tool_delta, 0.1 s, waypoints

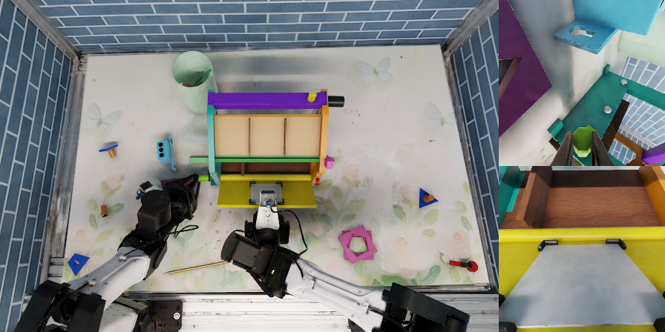R 26 806 102, 1 65 76, 100 0 -1, 14. L -161 815 178, 36 54 76, 0 -82 58, 17. Camera 868, -2 97 26, 100 2 0

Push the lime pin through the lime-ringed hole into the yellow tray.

R500500500502500500486 L487499506502498500483
